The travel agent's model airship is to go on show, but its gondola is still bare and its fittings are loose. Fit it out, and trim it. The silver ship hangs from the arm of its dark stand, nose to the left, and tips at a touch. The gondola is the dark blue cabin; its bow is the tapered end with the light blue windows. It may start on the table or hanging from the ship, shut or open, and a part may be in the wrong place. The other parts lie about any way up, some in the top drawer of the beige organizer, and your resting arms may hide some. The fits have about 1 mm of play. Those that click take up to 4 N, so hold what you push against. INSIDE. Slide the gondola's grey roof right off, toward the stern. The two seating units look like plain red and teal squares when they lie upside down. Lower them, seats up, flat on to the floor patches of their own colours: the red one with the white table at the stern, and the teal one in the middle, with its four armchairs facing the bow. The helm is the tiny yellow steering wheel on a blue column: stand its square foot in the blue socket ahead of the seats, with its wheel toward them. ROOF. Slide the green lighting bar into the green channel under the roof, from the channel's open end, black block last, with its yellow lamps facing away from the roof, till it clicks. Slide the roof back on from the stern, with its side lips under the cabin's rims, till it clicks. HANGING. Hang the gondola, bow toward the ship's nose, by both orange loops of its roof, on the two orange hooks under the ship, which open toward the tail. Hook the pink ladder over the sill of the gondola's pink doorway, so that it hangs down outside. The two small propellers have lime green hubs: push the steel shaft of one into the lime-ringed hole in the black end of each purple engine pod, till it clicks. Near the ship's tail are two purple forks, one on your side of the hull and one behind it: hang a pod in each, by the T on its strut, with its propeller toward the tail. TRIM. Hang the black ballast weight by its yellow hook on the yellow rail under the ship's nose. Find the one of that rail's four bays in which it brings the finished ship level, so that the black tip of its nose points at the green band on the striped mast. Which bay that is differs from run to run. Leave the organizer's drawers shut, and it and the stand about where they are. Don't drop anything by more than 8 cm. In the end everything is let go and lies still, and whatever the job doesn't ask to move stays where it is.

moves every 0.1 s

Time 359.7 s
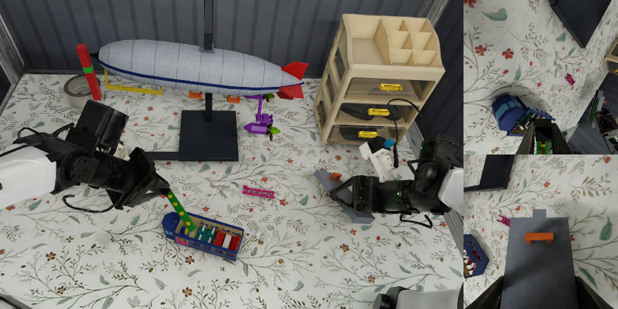C551 R564658351440569539579556524066 L478652349558574533560433545015

R459462483487501530490 L541466524515497468490
R459461483487501530490 L540465525516497468490
R460460484487501530490 L539464527516497467490
R460459484487501530490 L539468527516497468490
R460459484487501530490 L538470526516497468490
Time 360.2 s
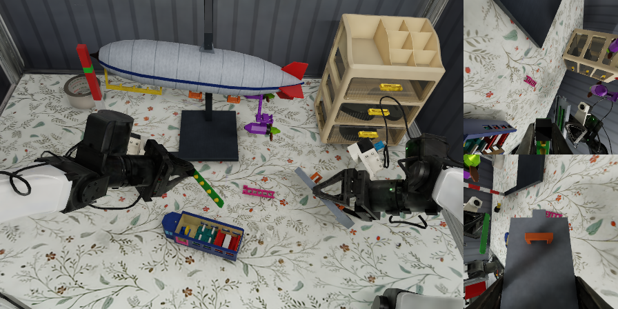C551 R550649345421554529559580510066 L490647358574549546533414538015

R461460483486501531490 L539468525518497467490
R462462482485501531490 L539465525519497466490
R473470488489501524490 L527464518517498473490
R476470490491501522490 L523461517517497474490
R478471493493501520490 L520460515517497475490
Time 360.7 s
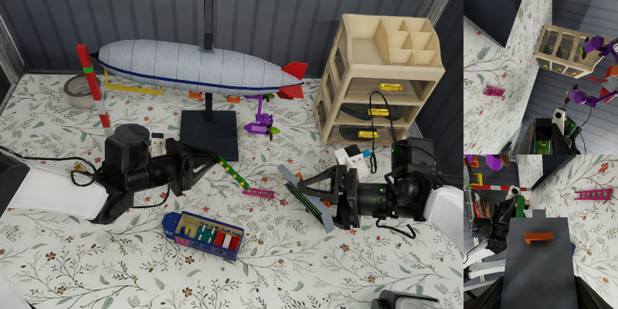C551 R540642340411538525538593495066 L501646364582524552510405529015

R478472491494500520490 L521468515516497477490
R484475496497499516490 L516472509513498482490
R488475498498499514490 L509465507512498486490
R489477499498499512490 L503463504511499488490
R488478496499499511490 L501469503510499491490
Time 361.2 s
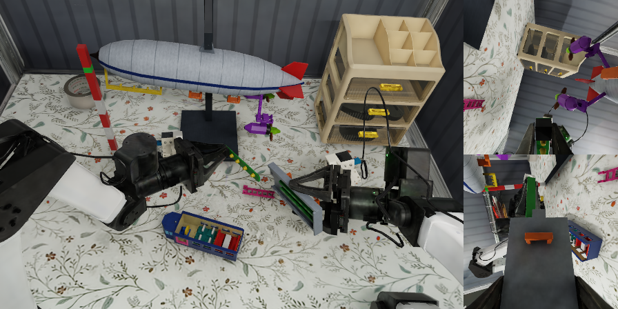C551 R534637337406525524521596484066 L506644368583508556495403522015

R489479496500498510490 L501475501508500493490
R491479497501498510490 L501479500507500494490
R491480498502499509490 L501483500505501495490
R491480497502499509490 L501487500504501496490
R492480497503498507490 L501491499503501498490
